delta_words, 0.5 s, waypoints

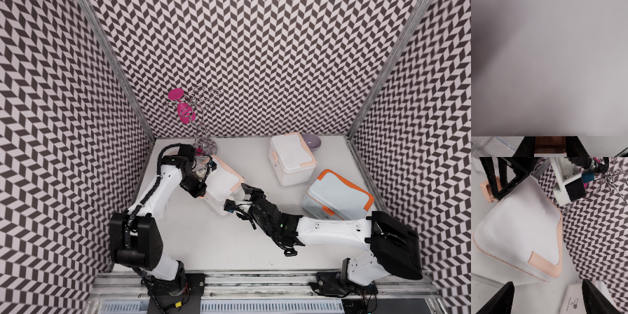R -2 688 378, -50 30 81, 37 -77 52, 65. L -168 736 420, 19 97 17, 70 -1 -71, 30. Camera 878, -3 78 63, 100 3 0

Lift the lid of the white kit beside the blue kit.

R left 6 up 30 away 6 tipaway 3 cw 1 tipleft 6 open 1 L right 0 close 4
